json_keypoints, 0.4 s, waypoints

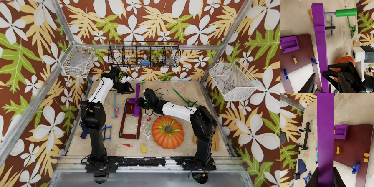R 383 86 144, 50 62 -60, 9 -73 -67, 22. L 432 131 214, 14 -68 -72, -21 -73 65, 37. Camera -118 66 881, 63 0 -78, 0 -100 0
{"right": {"points": [322.2, 11.5, 216.9, 380.7, 101.0, 158.5, 384.4, 70.3, 130.3]}, "left": {"points": [414.9, 212.3, 300.6, 426.0, 110.0, 232.6, 438.0, 152.0, 195.5]}}

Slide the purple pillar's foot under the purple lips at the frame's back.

{"right": {"points": [326.5, 19.9, 239.2, 389.7, 106.3, 184.0, 392.3, 92.8, 169.5]}, "left": {"points": [414.9, 212.3, 300.6, 425.9, 109.7, 232.9, 438.1, 152.3, 195.3]}}
